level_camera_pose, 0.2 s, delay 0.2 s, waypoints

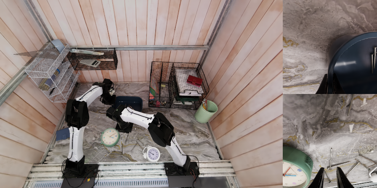R -107 815 337, 5 100 -2, 98 -5 -20, 20. L -234 827 574, 19 98 11, 98 -18 -5, 5. Camera 882, 0 77 63, 100 1 0
R473704334505600498598495480020 L442707393519598511598482495005

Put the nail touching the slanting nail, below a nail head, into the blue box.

R473708329500600501598500479021 L441708393517598510599483497000
